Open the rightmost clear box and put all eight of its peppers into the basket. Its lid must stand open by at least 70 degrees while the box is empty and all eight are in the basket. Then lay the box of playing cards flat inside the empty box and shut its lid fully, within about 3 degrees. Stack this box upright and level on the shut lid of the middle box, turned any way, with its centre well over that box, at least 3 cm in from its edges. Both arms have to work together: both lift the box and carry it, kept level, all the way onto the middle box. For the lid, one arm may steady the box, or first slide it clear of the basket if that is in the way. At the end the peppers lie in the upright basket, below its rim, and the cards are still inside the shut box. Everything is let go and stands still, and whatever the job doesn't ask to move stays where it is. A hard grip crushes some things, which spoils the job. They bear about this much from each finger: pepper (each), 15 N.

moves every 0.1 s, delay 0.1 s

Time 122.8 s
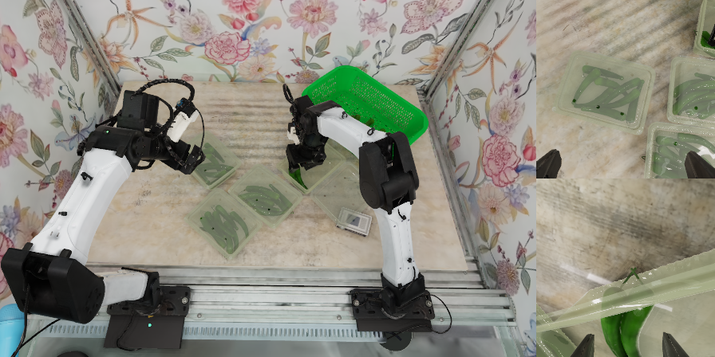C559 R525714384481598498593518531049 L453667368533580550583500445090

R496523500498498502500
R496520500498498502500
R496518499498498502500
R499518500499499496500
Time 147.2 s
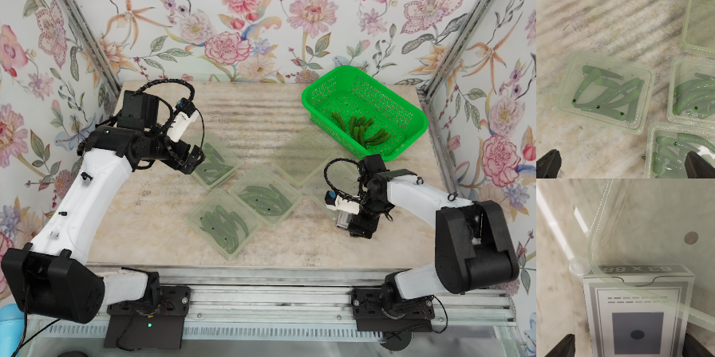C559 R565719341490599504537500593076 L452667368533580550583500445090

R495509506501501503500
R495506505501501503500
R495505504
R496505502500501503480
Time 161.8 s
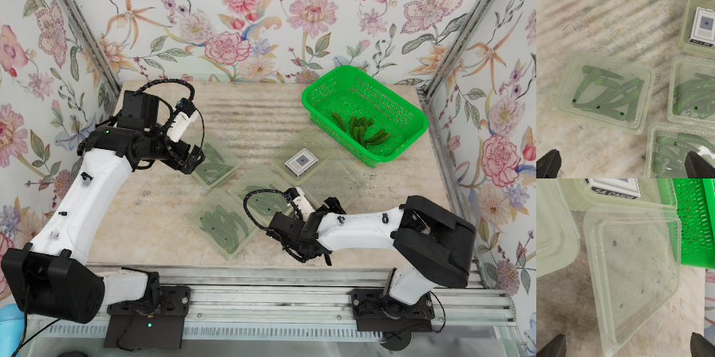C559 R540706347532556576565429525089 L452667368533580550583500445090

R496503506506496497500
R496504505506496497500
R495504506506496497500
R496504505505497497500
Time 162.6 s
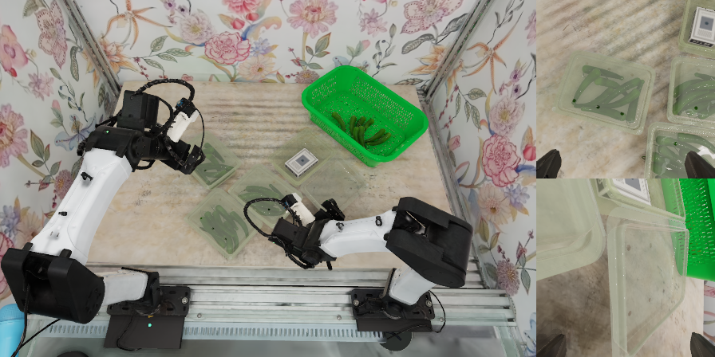C559 R539709348527553581560425528089 L452667368533580550583500445090

R498496504504501500500
R499497504504501500500
R499497504503501500500
R499498503
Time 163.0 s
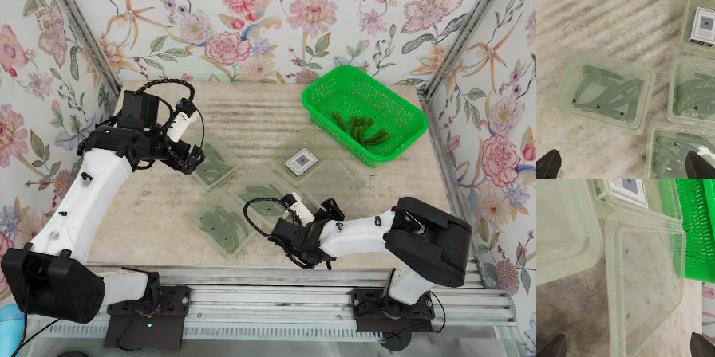C559 R539709348528551582560425527089 L452667368533580550583500445090

R499498502
R499498501
R498499501
R498499501
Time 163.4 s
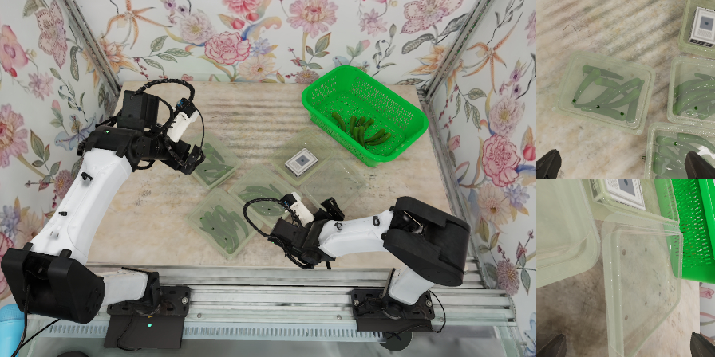C559 R539709349528550582559424526089 L452667368533580550583500445090

hold
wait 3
R502504503
R503508506
R505510510500501500500
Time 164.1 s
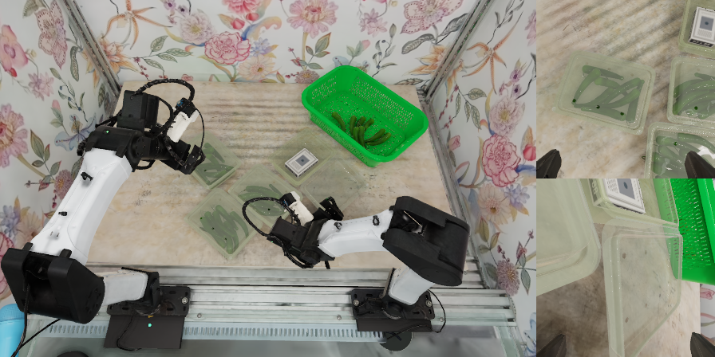C559 R538708350527549583561424525089 L452667368533580550583500445090

R509512512
R511509513
R511506514
R510504515
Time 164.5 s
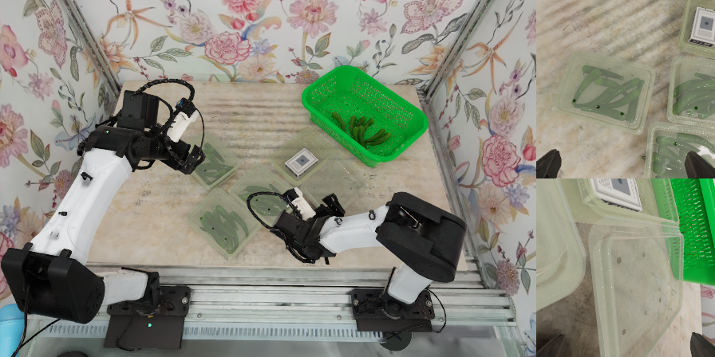C559 R541710353530548582560424523089 L452667368533580550583500445090

R509504515498497501500
R508502515498497501500
R506500516499496502500
R505496508499496503500
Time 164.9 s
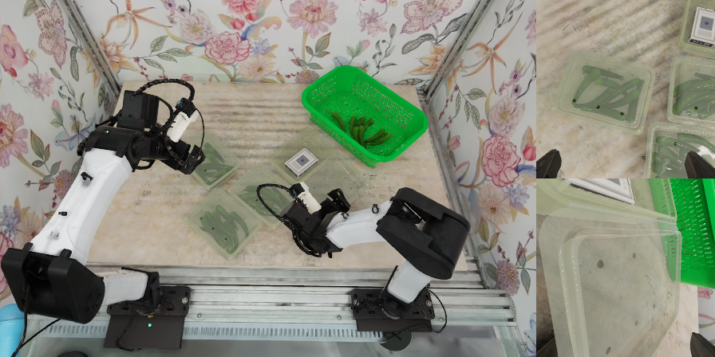C559 R546712359533548581559422523089 L452667368533580550583500445090

R505493501498496503500
R504490494498496503500
R506490492498497503500
R509491489497498502500
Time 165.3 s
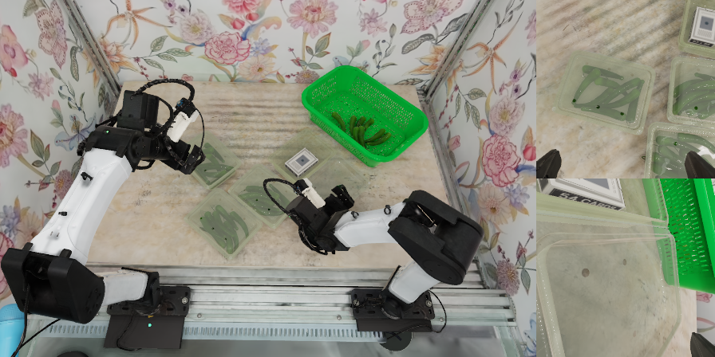C559 R548709359530549582560424523089 L452667368533580550583500445090

R511491488496498501500
R512490487495498500500
R512490487495499500500
R512489488494499500500
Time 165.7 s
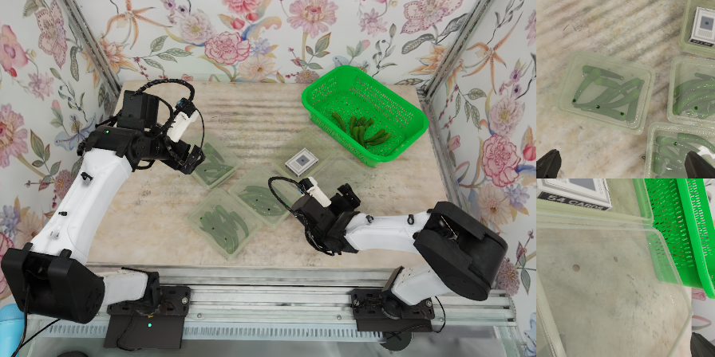C559 R550703357529549582561425524089 L452667368533580550583500445090

R510487489494499500500
R507482493493499502500
R503478496493499503500
R500476499493499503500
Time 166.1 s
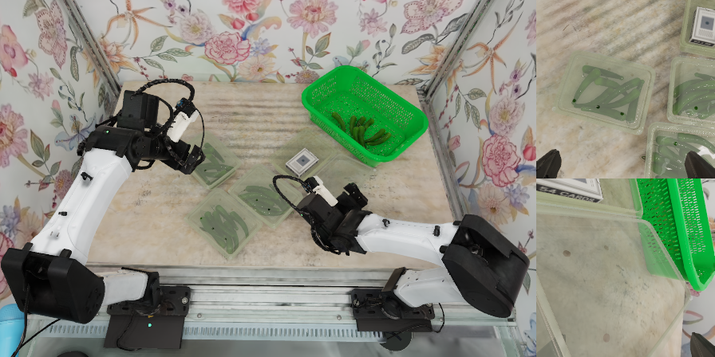C559 R553698355529552580561425527089 L452667368533580550583500445090

R499477499493499502500
R497477502492499502500
R495477505491499502500
R493477508491498502500
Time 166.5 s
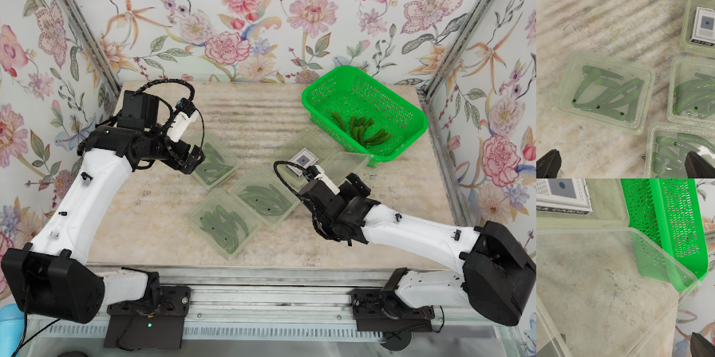C559 R552689356528556578563428529089 L452667368533580550583500445090

R490479509491498502500
R488484511490497501500
R485486512489497501500
R483488515489497501500
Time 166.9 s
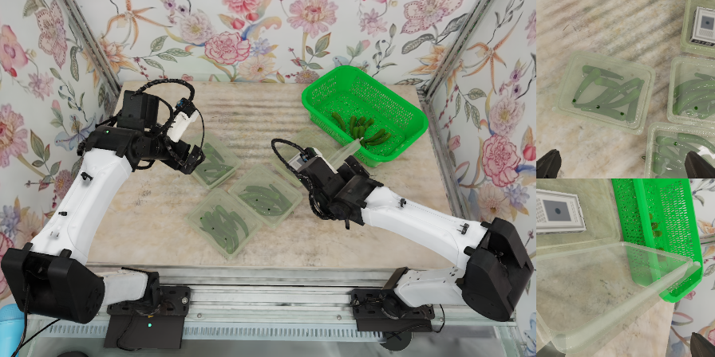C559 R548679362527561574565432533089 L452667368533580550583500445090

R480490517490497502500
R479493519490497502500
R479496519490497502500
R477499520491497502500
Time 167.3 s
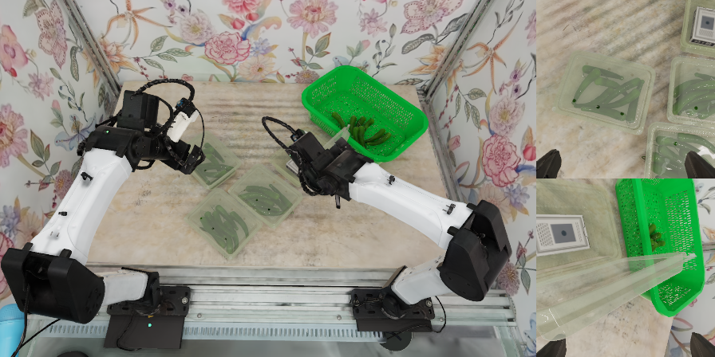C559 R542675369526566571566435537089 L452667368533580550583500445090

R476502520491498502500
R476506521492498502500
R476508521492498502500
R478512521493498503500
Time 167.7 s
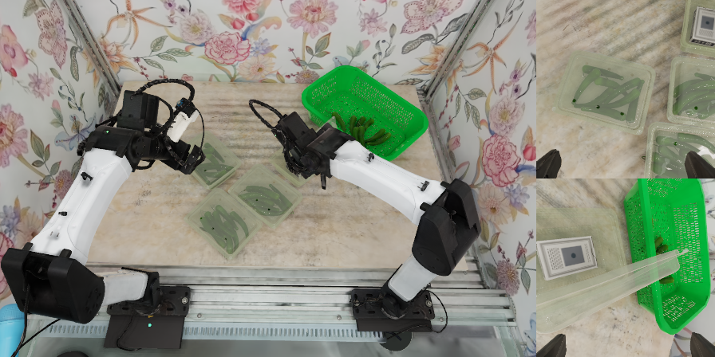C559 R534674377525570567566437541089 L452667368533580550583500445090

R477514521493498503500
R479518519494498503500
R479521519495498502500
R481524517496498502500
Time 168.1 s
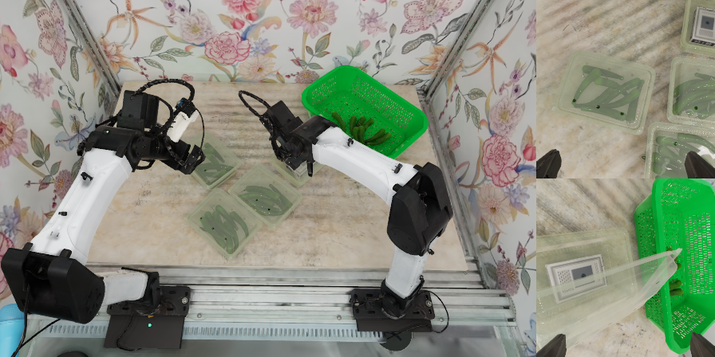C559 R528678384525573564567440543089 L452667368533580550583500445090

R481524518498498503500
R483523517499498504500
R484521516500498504500
R487513513500498504500
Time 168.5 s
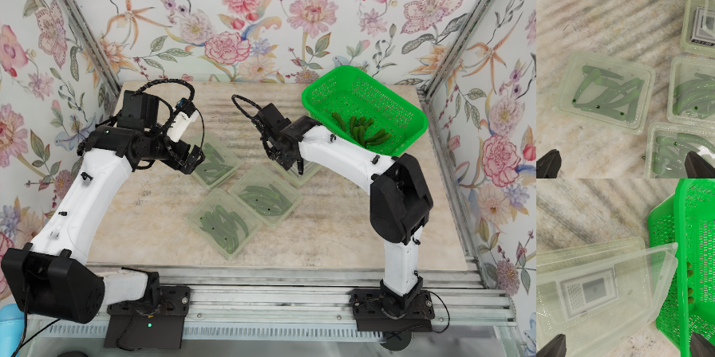C559 R524687389526574562566440545089 L452667368533580550583500445090

R489512511500498504500
R490512510500498504500
R491513509500498504500
R492512507499498503500
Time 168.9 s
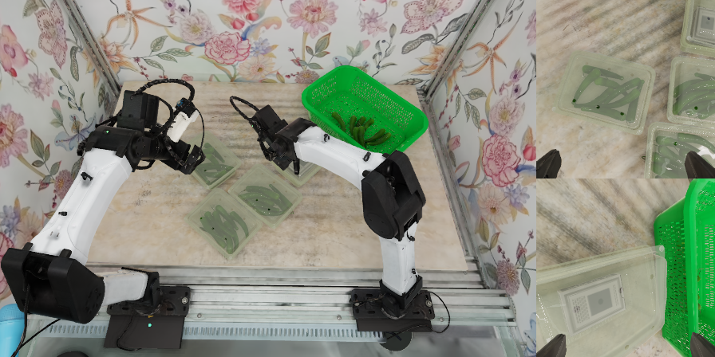C559 R522691391525574562567440545089 L452667368533580550583500445090

R493511506499498503500
R494511505499498503500
R494512505499498503500
R494514505499498503500
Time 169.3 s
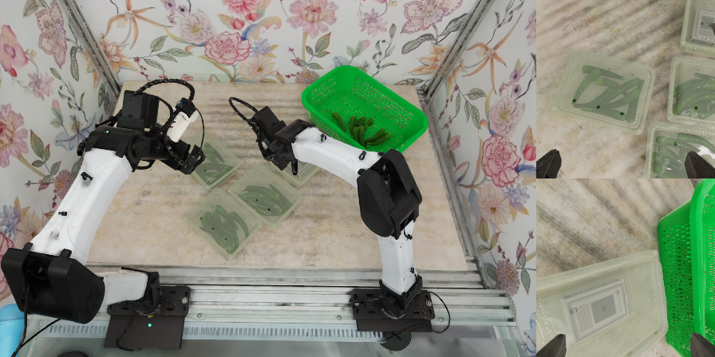C559 R521692392525574563567440544089 L452667368533580550583500445090

R495516505498498502500
R496515503498498502500
R497513502498498501500
R497510501498498502500
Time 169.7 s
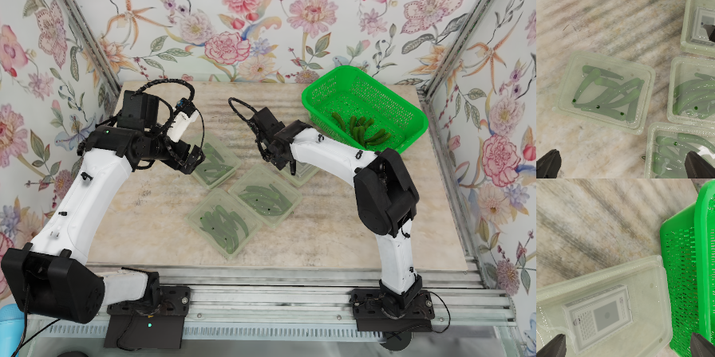C559 R520694394524574563567440544089 L452667368533580550583500445090

R498510500498498501500
R498510500497498501500
R498510500497498501500
R499509500497499501500
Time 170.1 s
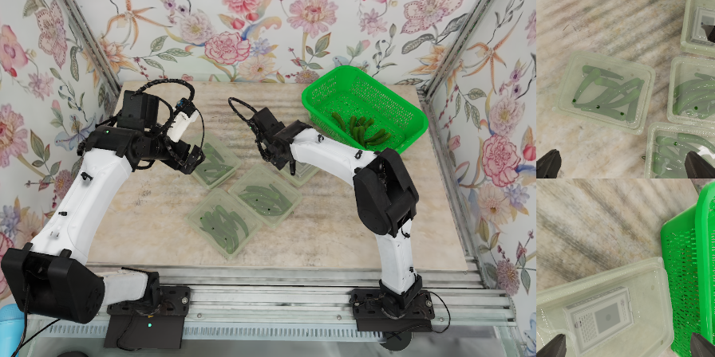C559 R520695394523574563567441545089 L452667368533580550583500445090

R499506500
R500504499
R500504499
R500504499
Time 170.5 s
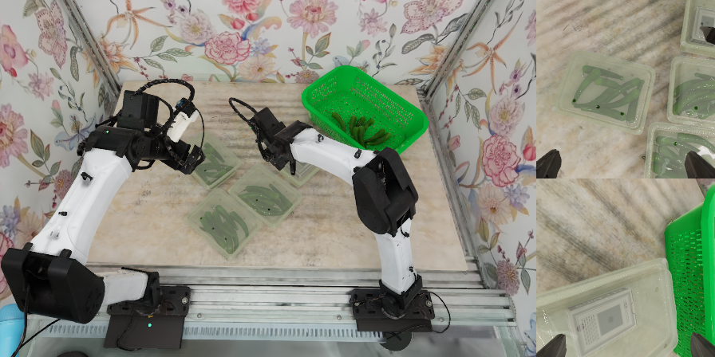C559 R519695394522575563568442545089 L452667368533580550583500445090

R500503499
R500503499
R500503499
R500503499
R501503499
R501503499
R501502499
R501502499
R501502499
R501502499
R503499497499503506468
R504496494497507513468
R507490493497511519483
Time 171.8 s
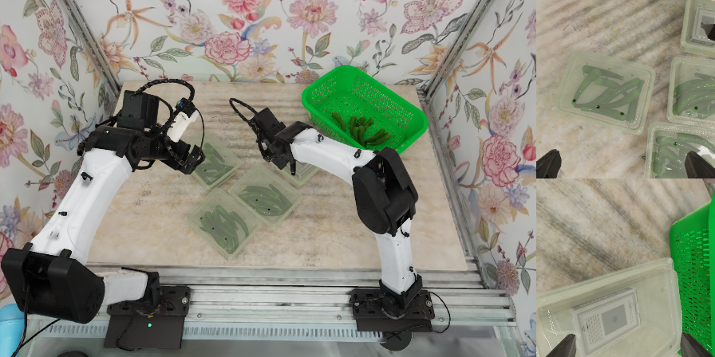C559 R519697393521577561569445546066 L452667368533580550583500445090

R508481492498513523500
R510478489498514526500
R509475487498514527500
R507472487499514528500
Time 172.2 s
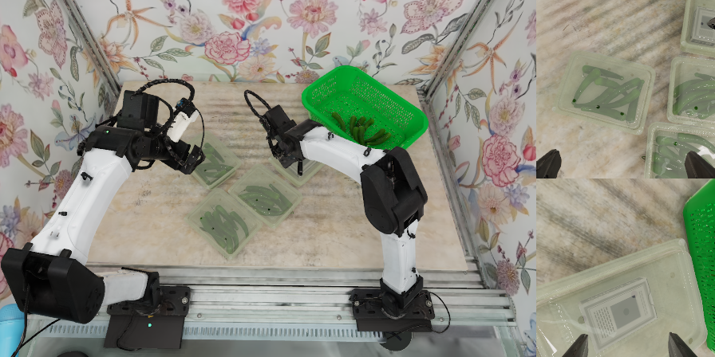C559 R524699391512584552585464539058 L452667368533580550583500445090

R504469489501515529500
R503467490502515530500 L511502508497501496464
R501466493504515531500 L522503515494501492464
R501466495504515532500 L532506523492502488480
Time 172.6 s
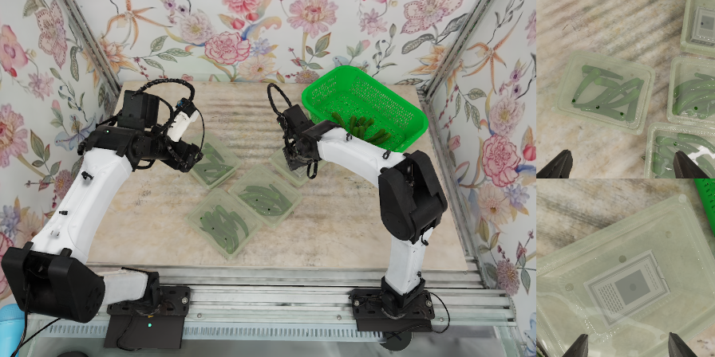C559 R527699386502589546594484529058 L453668369534580549583499445064

R500467496505515532500 L538507526491502485500
R499468497505515531500 L540508526491502483500
R498468498505515531500 L541508527492502482500
R498469499505515531500 L541510526492502482500
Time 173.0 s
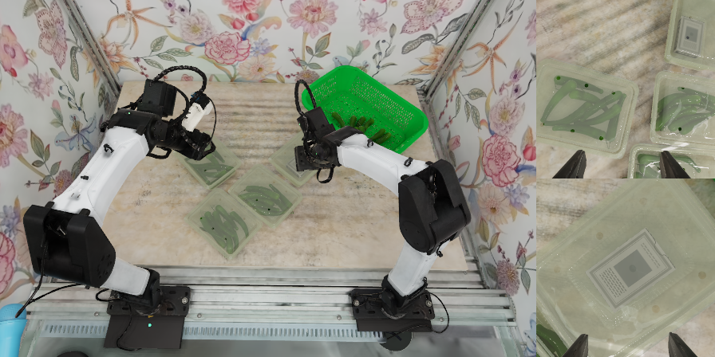C559 R532699381486589543599511511058 L464674378545581538581481445054

R499470499506515531500 L541511526492502481500
R499470499506515531500 L540512526492503481500
R498470500506515531500 L540513526492503481500
R497470502507514531500 L541513525492503481500
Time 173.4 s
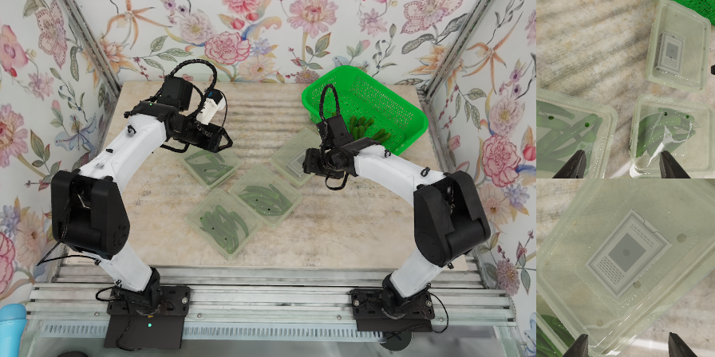C559 R535701377471586542594534494058 L474681385557576529576463447054

R497470503507514531500 L541514525492503481500
R497471503507514531500 L541514524492503481500
R497471505507514531500 L541514524491503481500
R497471505508514531500 L541514523491503481500
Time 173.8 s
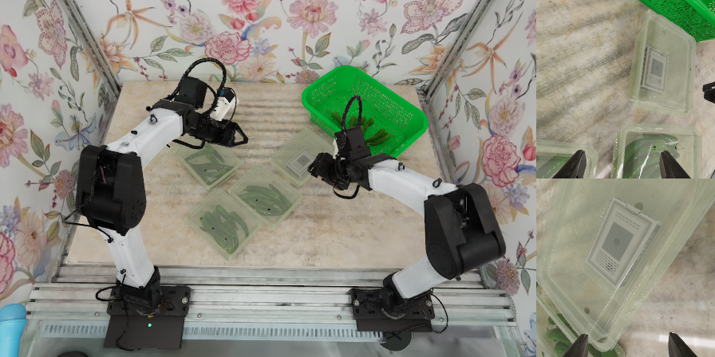C559 R537703373460580544582553479058 L483687392568570522570448450054

R497471506508514530500 L542514523491504481500
R496472508508514530500 L542514522491504481500
R496472510509514530500 L542514521491504481500
R494473513509514528500 L541513519491504482500
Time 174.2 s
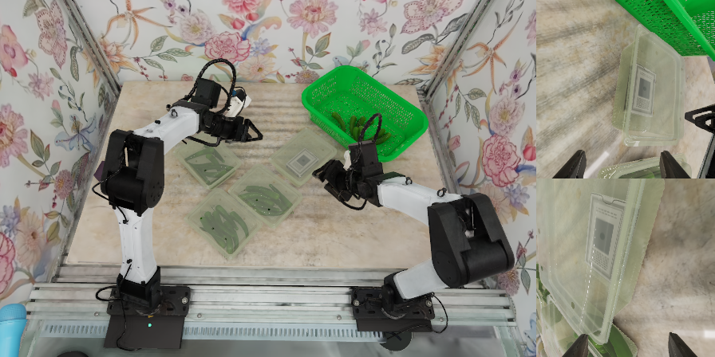C559 R540706370448570549560571462058 L496696400579559513558432456054

R493471515510512526500 L538510516491503483500
R492468518512510522500 L532505513493503486500
R493468518512506515500 L527503510494503488500
R494470516511504510500 L524502509495503489500
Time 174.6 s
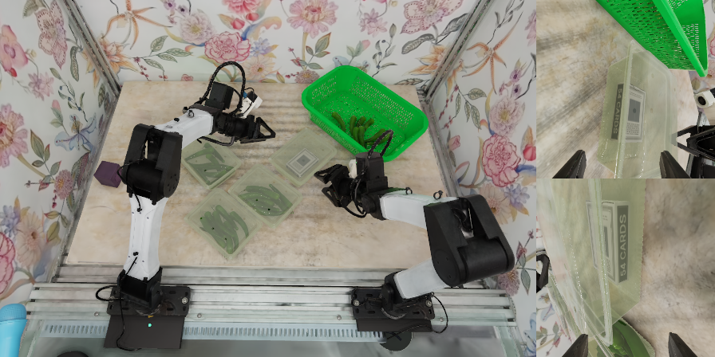C559 R539707370441560555541580456058 L505700405586550508549422461054

R495471514511502506500 L521503507496503490500
R496474512510501504500 L516504504496503493500
R497476510509501503500 L514503502496503494500
R497478509509501503500 L514502503497502494500
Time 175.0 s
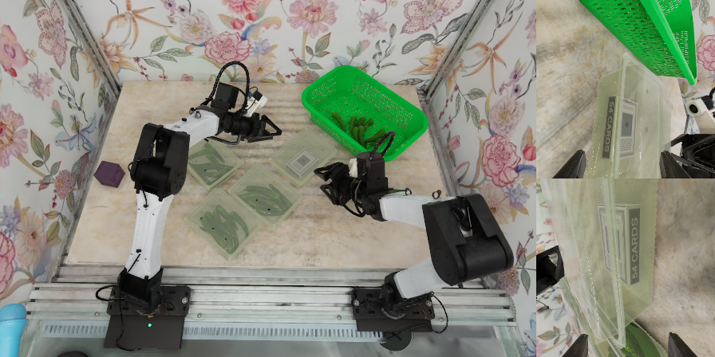C559 R539705371440557557538582457058 L509701407589545506544418464054

R497479509509500502500 L514503502497502494500
R498482507507500502500 L514505502497503495500
R499487504505500501500 L514506502497503495500
R499493503 L513505502497503495500
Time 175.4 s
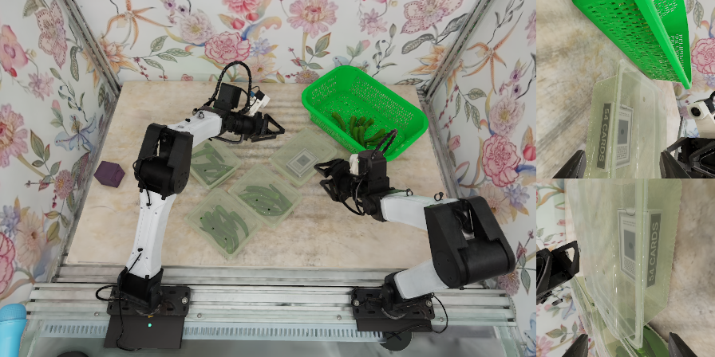C559 R538701373440552560536585462058 L511701408591542505541416465054

R499497501 L510504500498502496500
L508503499499502497500
L507502499499502497500
L506503498499502498500
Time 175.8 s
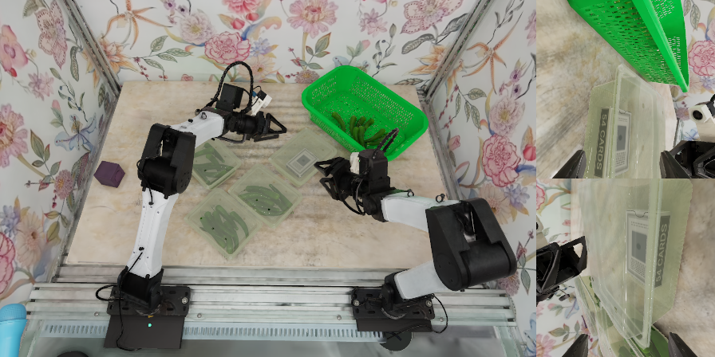C559 R538700373439551561535586464058 L513702409592540504539414467054

L506504498499503498500
L505504498499503498500
L505504498
L503503497
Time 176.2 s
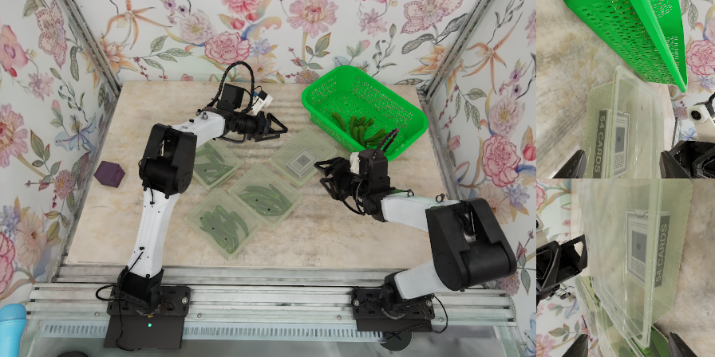C559 R538700373439551561535586464058 L514702409592539503538413467054

hold
hold
hold
hold
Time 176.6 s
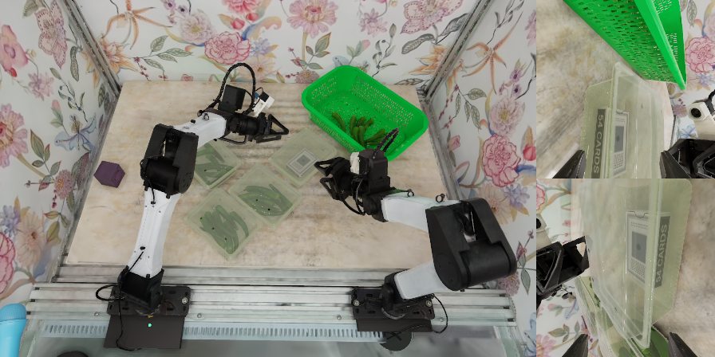C559 R538700374440551562535586464058 L514703408593538501536413466054

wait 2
R498505503 L505503500
R495509505 L511506499
R493513508 L516509499
R490516509 L518510499
R490514509 L516509502
R490509510 L513507505501497501500
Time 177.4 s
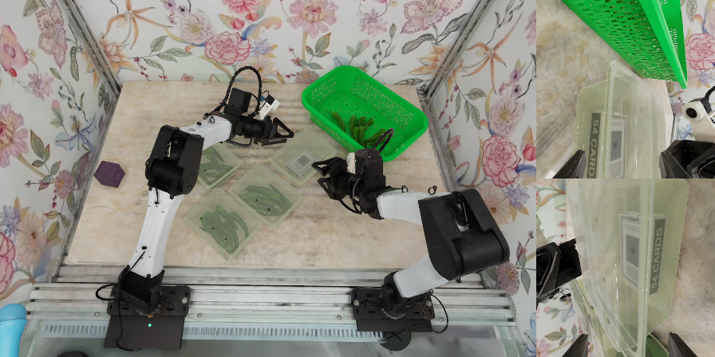C559 R537703375440552561536585462058 L519705407593537499535412466054

R493504508 L508504507501497502500
R493504508 L507504507501497502500
R494505506 L507504506501497502500
R493507506 L507507504500497502500
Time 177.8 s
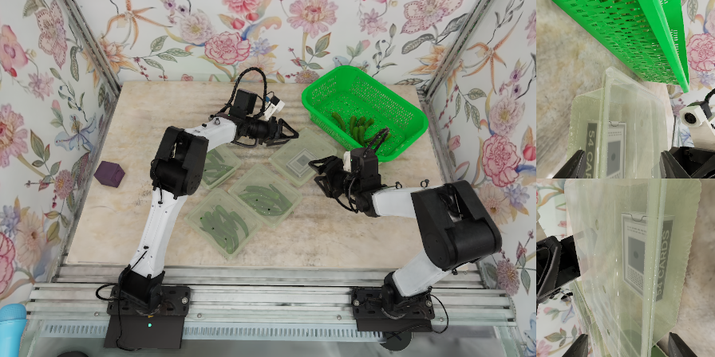C559 R534704378439551561536586463058 L523705407593537500534413465054

R495507504 L505507503500497502500
R494507504 L503506504500497502500
R494507505 L500503505500497502500
R493508505 L499503505500497501500
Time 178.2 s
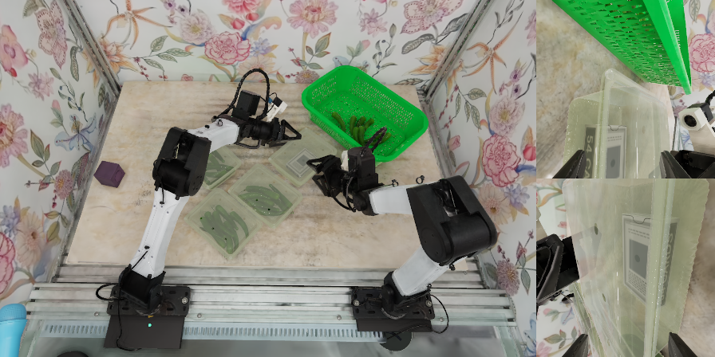C559 R533705379440551561535586463058 L524707407593537500535413466054

R495507504 L499503505501497501500
R496506502 L499503505501497502500
R497505501500499500466 L499504503500498502470
R497505500500499500466 L499504501499499501470
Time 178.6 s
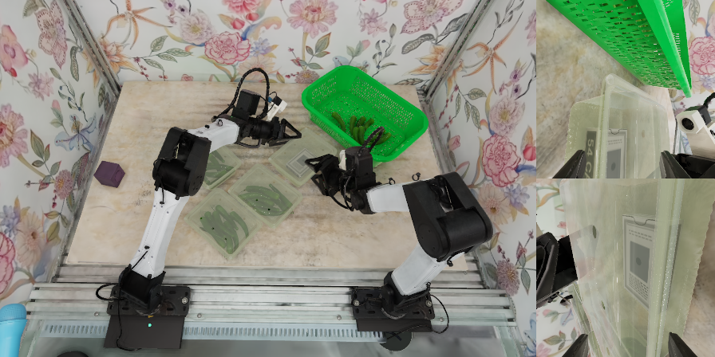C559 R532706380440551561535586464042 L524706408593538502536413466040

R497505500500499500482 L499503500499499501484
R498505500500499500492 L499502500500500501493
R498504500500499500492 L500502499499500501493
R498504499499499500492 L500502498499500501493
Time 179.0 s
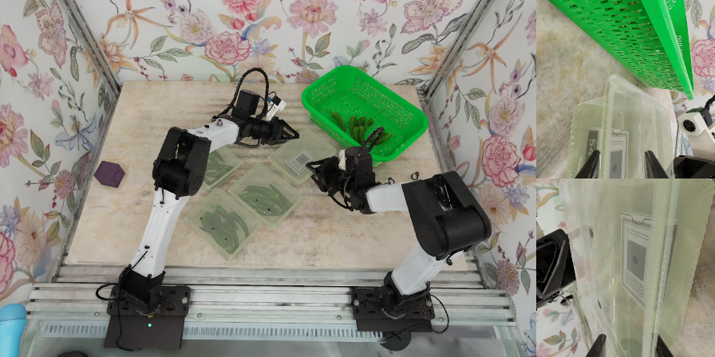C559 R532706380439550561535586464032 L524707408593538503536413466032

R499504499 L501502498
R499504499 L501502498
R499504499 L501502498
R500504498 L501502497
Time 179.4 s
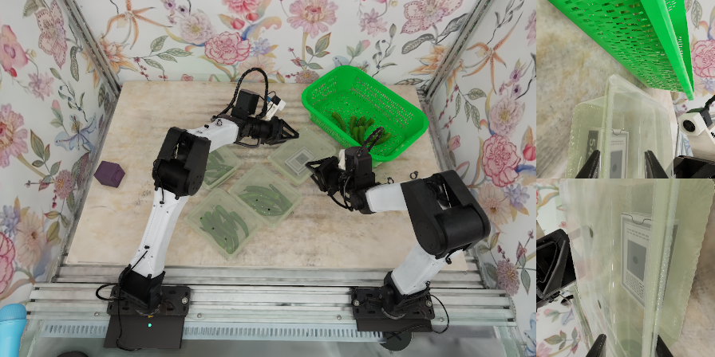C559 R532706381439550562535587465032 L524707409593538503537413466032

R500504498 L501502497
R500504498 L501502497
R500504498 L501502497
R500503498 L501502497
R500503498 L501502497
R500503498 L501502497
R500503498 L501502498
R500503498 L501502498
R500498498499500499505 L501496498500501500505
R500492498 L501490498
R500487498 L501485498
R500482497 L501479498
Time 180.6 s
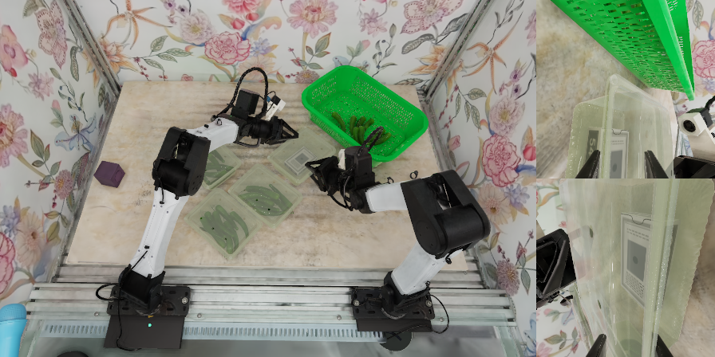C559 R532706381439550561535586464032 L524707409592539503537413467032

R499473497 L501470498
R499465497 L500460498503500499500
R499457498504499499500 L499450500505500499500
R499451500506499498500 L499442502508500498500
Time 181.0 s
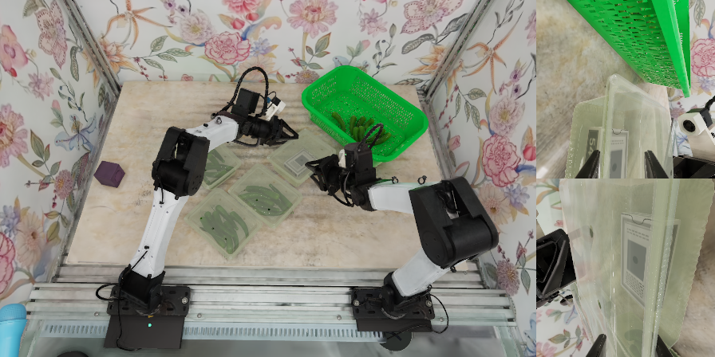C559 R531702378439554558534584458032 L523705407592540499538411473032

R498449501507499498500 L499438503509500498500
R498450501508499498500 L498439502509500498500
R496451499508499498500 L497440500509500498500
R494451497507499499500 L495441498509500498500
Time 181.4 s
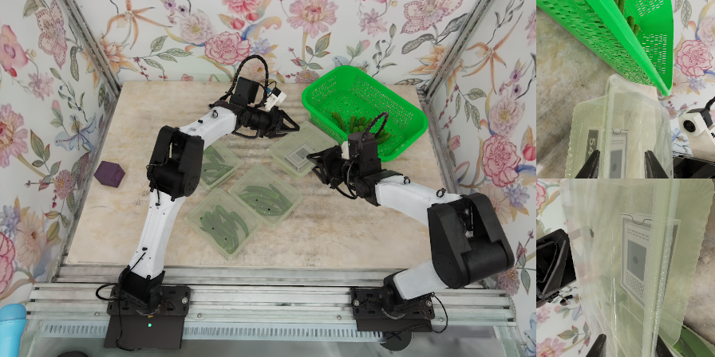C559 R531691378439554558534584458032 L523694406592539499538411473032

R490454491507499499500 L491444492509500498500
R486457487507498499500 L487447488509500498500
R482466480507498499500 L483456481509500498500
R479475476506498499500 L479466476508500498500
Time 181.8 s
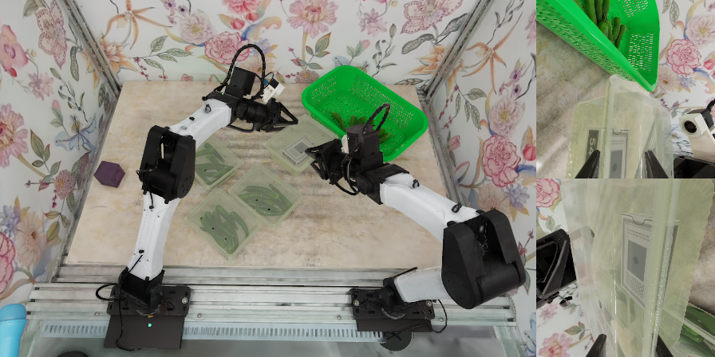C559 R527681374440554559534584459032 L519683403592540499538412472032

R478483473506499499500 L478474473508500498500
R479487473507499499500 L480477473509500498500
R480489473507500499500 L482479473510501497500
R480489474507500499500 L482479474510501497500
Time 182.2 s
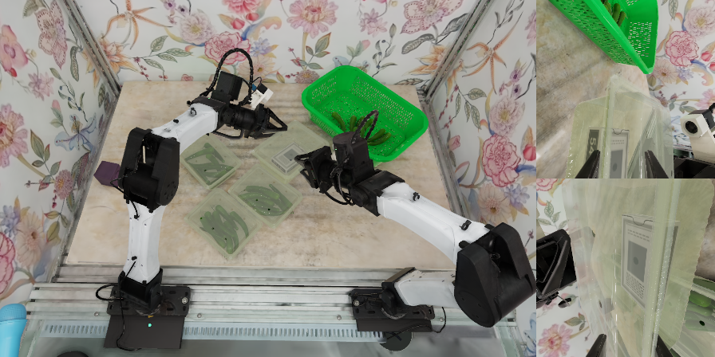C559 R520679366440554558535584458032 L512682394591541499539412475032

R479489474507499499500 L482478474510501497500
R480489474508499500500 L482478474510501497500
R480490474507499500500 L482479474510501497500
R479490474507499500500 L482480473510501497500
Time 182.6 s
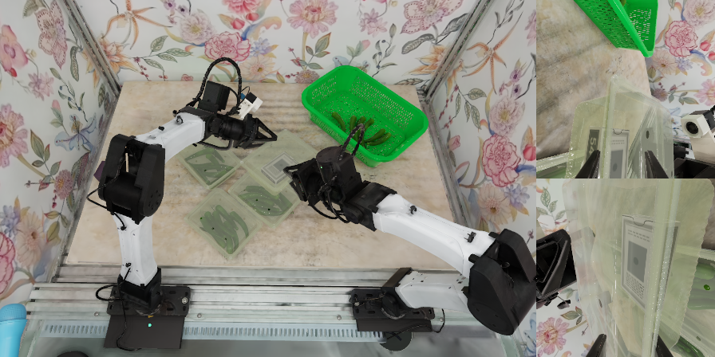C559 R512678356440555559535584458032 L504681384591540499539412474032

R479492474507499500500 L481482473510501497500
R479493474506499500500 L482484473509501498500
R484499480506499501500 L487489478509501498500
R488504485506499501500 L490495483509501498500
